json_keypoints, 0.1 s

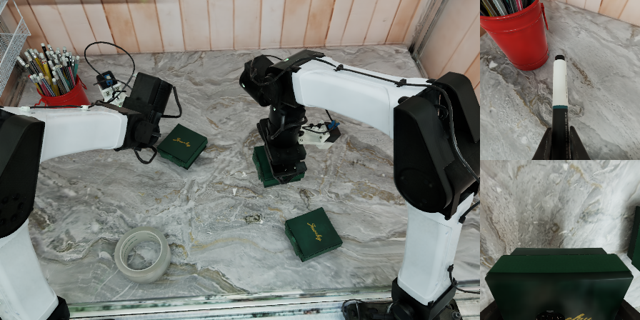R 308 -109 85, 1 0 -100, -99 -16 -1, 84. L 434 225 83, 65 42 -63, 53 -85 -2, 17. Camera -110 1 719, 56 -4 -83, -6 -100 1
{"right": {"points": [307.5, -108.9, 204.6, 359.6, -100.3, 85.0, 257.0, -117.0, 84.3]}, "left": {"points": [356.0, 174.3, 158.9, 443.9, 209.6, 83.1, 424.4, 240.6, 83.6]}}

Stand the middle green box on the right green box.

{"right": {"points": [240.9, -137.0, 219.6, 293.0, -122.5, 101.4, 195.9, -145.3, 97.9]}, "left": {"points": [356.0, 174.3, 159.0, 442.5, 211.9, 83.1, 425.8, 238.4, 83.6]}}
